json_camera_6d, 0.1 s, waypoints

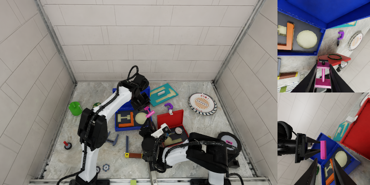R 62 162 816, 9 -74 66, 54 60 59, 36. L 42 87 879, 41 47 78, 80 -59 -7, 30. Camera 886, 1 -65 -76
{"right": {"position": [0.062, 0.162, 0.816], "rotation": [0.834, -0.306, -0.460, 0.544, 0.598, 0.589], "gripper": 0.036}, "left": {"position": [0.042, 0.087, 0.879], "rotation": [-0.430, -0.658, 0.618, 0.804, -0.591, -0.070], "gripper": 0.030}}

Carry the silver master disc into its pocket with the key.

{"right": {"position": [0.061, 0.161, 0.816], "rotation": [0.836, -0.302, -0.459, 0.541, 0.596, 0.593], "gripper": 0.036}, "left": {"position": [0.040, 0.088, 0.882], "rotation": [-0.427, -0.660, 0.618, 0.808, -0.585, -0.066], "gripper": 0.023}}
